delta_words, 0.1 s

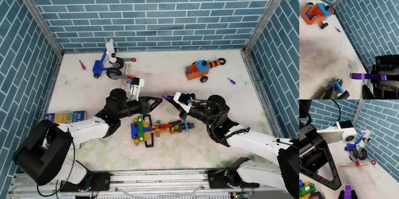R 71 629 377, -85 9 52, 46 -33 82, 8. L 25 659 387, 90 19 40, 38 -81 -45, 37. Camera 833, -1 86 51, 100 1 0

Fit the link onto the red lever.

R left 6 up 4 near 3 tipaway 10 ccw 6 tipright 4 close 8 L left 3 up 9 near 3 tipaway 13 cw 6 tipleft 5 open 1
